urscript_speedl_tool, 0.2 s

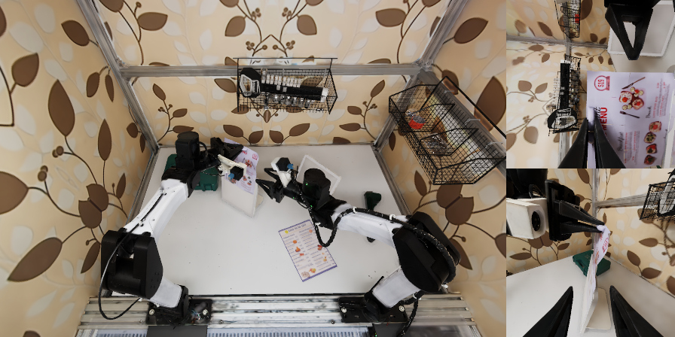R 26 627 478, -83 8 55, 55 1 84, 50. L -53 561 543, 79 20 57, -12 98 -18, 8. Camera 885, -1 77 63, 100 1 0

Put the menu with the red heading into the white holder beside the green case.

speedl(in_tool([0.000, 0.000, 0.000, 0.00, 0.00, 0.00]), a=5) # right
rq_move(119) # right
speedl(in_tool([0.001, 0.033, 0.007, 0.21, 0.00, 0.06]), a=5) # left
rq_move(255) # left
